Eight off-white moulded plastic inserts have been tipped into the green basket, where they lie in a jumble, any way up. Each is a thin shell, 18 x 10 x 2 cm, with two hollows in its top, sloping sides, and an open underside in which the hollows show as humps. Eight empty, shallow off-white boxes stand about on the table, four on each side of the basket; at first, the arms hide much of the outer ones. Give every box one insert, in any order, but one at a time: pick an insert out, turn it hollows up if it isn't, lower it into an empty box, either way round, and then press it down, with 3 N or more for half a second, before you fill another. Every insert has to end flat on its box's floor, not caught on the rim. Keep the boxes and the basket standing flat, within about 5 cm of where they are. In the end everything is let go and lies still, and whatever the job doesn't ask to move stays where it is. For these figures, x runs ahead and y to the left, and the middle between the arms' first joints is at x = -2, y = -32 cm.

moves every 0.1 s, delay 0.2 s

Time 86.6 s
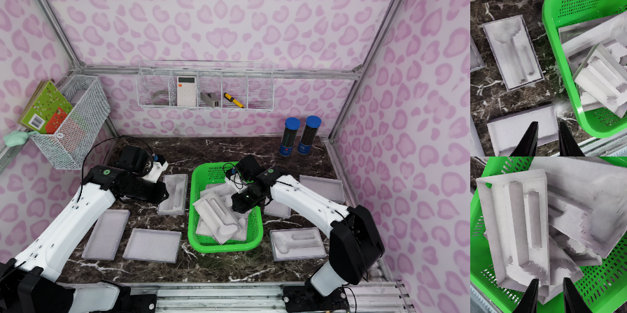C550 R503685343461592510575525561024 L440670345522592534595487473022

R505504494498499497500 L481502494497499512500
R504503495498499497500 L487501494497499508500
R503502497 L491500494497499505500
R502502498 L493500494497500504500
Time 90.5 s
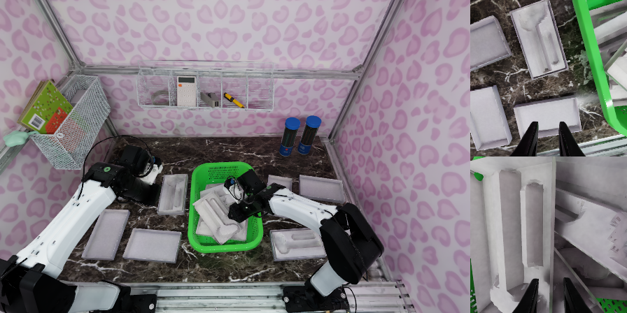C550 R499698342450586512570533564024 L434670343508595531597500475022

R501502497
hold
hold
hold
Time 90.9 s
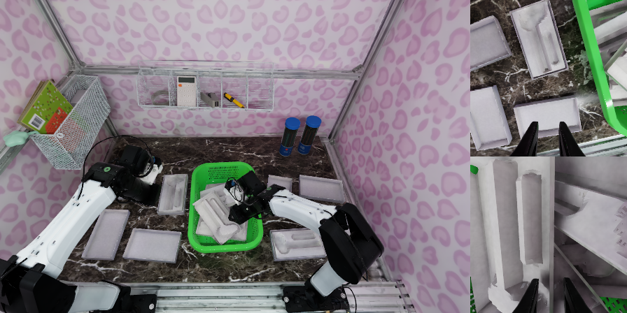C550 R499700341450586510571534562024 L434670343508595531597500475022

hold
R500500500500500500476
R500500500500500500476
R501500500500500500491
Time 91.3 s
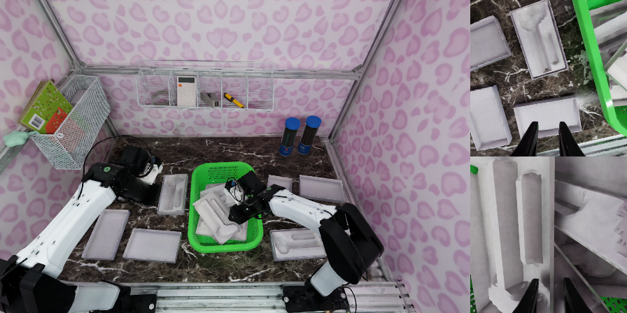C550 R499700341450586510570534562009 L434670343508595531597500475022

hold
hold
hold
hold
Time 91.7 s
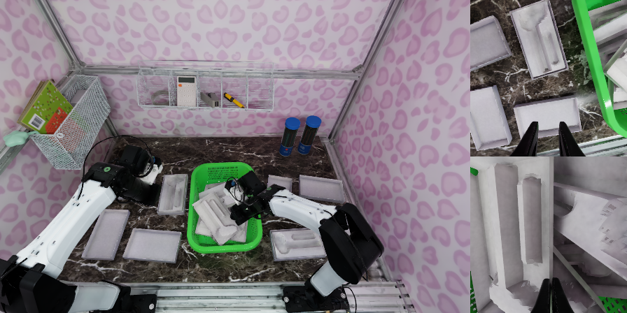C550 R499699341449586510570535562001 L434670343508595531597500475022

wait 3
R500496500500500502499 L502500500500500499531
R499492500499501504499 L503499501500500497531
R498482500498502508499 L507497501500500494517
R497473500496503512499 L510495502499500491500
R495459501495504518499 L516492502499501488500
